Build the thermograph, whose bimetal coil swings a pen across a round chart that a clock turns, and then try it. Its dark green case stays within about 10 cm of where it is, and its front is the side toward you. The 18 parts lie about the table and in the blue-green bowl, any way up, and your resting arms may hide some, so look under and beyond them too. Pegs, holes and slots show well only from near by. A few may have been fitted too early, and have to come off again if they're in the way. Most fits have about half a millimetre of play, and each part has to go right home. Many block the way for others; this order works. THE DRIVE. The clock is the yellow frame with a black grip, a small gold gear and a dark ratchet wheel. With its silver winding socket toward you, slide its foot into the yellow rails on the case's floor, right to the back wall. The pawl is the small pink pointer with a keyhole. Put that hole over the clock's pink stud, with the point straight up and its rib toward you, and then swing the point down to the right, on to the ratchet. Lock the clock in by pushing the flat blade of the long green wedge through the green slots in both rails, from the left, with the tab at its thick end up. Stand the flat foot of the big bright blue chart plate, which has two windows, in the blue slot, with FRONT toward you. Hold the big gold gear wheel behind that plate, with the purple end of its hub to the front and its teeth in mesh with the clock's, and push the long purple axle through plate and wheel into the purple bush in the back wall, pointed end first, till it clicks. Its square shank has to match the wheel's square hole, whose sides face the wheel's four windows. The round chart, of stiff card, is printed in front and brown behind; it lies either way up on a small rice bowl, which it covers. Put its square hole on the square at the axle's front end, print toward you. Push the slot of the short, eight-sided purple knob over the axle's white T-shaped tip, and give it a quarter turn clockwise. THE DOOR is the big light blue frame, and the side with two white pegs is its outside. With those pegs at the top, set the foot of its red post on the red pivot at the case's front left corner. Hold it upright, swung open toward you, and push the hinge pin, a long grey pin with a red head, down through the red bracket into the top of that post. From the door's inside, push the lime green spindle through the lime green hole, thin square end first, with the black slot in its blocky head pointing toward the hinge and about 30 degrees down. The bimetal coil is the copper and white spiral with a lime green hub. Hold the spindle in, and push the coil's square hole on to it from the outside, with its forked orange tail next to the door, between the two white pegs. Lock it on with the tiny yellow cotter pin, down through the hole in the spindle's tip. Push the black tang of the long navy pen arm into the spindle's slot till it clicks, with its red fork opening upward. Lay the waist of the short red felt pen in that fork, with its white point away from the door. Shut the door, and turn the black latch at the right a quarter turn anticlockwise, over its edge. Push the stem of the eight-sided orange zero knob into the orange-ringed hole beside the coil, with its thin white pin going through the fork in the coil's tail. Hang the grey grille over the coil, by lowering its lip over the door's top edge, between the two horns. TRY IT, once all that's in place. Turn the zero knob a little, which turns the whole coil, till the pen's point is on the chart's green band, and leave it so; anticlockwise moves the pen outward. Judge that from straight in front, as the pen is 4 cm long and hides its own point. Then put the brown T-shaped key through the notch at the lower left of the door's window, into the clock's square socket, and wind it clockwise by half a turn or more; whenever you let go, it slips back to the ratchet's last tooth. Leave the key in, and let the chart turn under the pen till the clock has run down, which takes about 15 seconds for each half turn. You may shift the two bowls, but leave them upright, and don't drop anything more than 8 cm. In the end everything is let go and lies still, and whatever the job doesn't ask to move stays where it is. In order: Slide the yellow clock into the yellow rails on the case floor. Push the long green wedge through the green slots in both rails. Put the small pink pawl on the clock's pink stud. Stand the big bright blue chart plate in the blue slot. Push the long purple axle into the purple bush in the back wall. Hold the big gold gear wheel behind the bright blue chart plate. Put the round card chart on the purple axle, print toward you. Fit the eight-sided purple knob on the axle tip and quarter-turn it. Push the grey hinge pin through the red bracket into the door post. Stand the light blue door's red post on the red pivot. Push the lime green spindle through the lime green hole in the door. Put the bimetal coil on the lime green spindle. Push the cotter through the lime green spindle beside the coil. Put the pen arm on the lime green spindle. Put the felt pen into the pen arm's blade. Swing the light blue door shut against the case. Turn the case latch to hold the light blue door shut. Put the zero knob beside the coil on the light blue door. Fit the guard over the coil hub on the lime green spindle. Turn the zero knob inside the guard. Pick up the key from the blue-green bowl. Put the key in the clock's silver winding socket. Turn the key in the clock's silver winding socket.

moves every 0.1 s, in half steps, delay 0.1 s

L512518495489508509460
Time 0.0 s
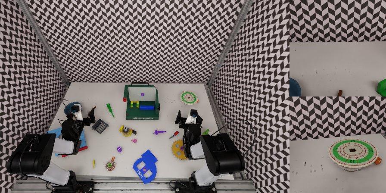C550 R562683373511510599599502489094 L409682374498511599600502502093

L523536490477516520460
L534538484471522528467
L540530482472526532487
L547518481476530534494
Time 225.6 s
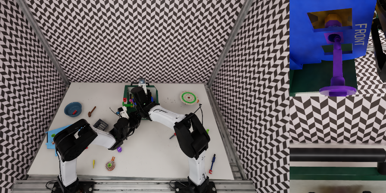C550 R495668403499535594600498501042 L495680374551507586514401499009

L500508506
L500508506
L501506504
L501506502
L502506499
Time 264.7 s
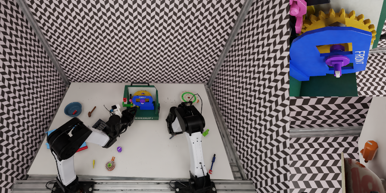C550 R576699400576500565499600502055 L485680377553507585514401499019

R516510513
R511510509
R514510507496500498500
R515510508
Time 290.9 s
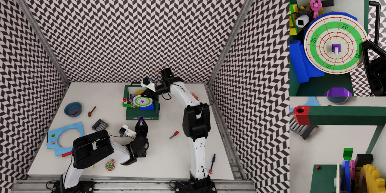C550 R493669391412547501500497600003 L494681359498500600509400500025

R501498504503500500498
R500500500500500500498
R499500498498500501498
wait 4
L504502517498504501490
L509504535498506501490
L509502550
L507498563
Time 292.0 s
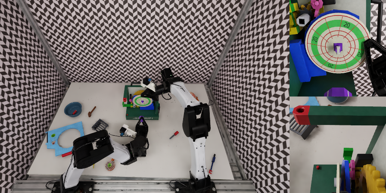C550 R493669391412547501500497600003 L494682361499500600511401500025

L504494563
L503492561502502496490
L504492541
L506492537
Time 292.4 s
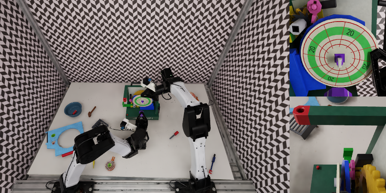C550 R493669391412547501500497600003 L494682370498501600511401501025

L505492536
L506492540
L502492533
L502494527
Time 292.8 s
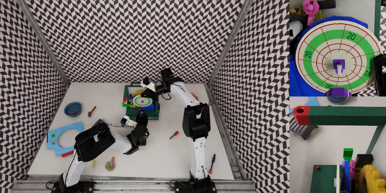C550 R493669391412547501500497600003 L494682375498501600511401501025

L503492524
L502490527
L501490528
L501490528
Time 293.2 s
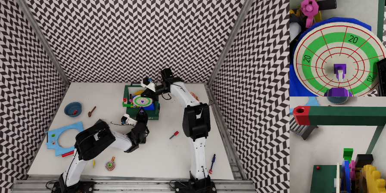C550 R493669391411547501500497600003 L494682377499501600511401501025

L502492527
L503492521
L502490514
L502490511
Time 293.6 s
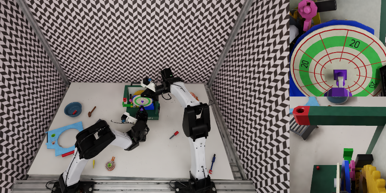C550 R493669391411547501500497600003 L494682380499501600511401501025

L502490509503500495490
L502490509503500495490
L501488510503500495490
L501488510503500495490
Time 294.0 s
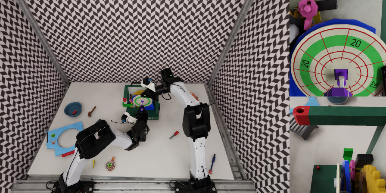C550 R493669391411546501500497600003 L494682380499501600511401501025

L500490506
L500494503
hold
hold
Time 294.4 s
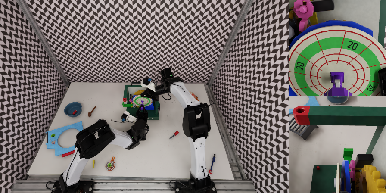C550 R493669391411546501500497600003 L494681381499500600510400500025

hold
hold
hold
hold
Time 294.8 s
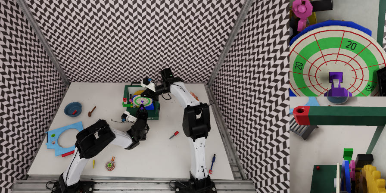C550 R493669391411546501500497600003 L494681381499500600509400500025

L502502506
L504504510498502501490
L504504510
L500506513
L499508514
L499510511
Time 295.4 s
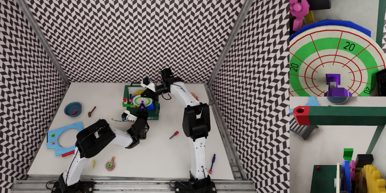C550 R493669391411546501500497600003 L494680383500499600508400499025

L500510506
L500510503
L501510502
L500508500
L500508500
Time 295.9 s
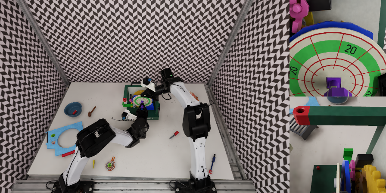C550 R493669391411546501500497600003 L494681384500499600508400499025

L500508500
L500506500
hold
hold
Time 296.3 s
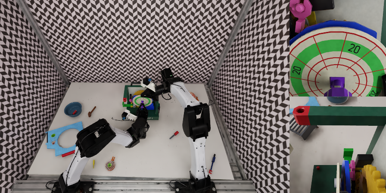C550 R493669391411546501500497600003 L494682384500500600509400500025

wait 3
L500498503
L498498504502500499490
L498498504
hold
L500496503
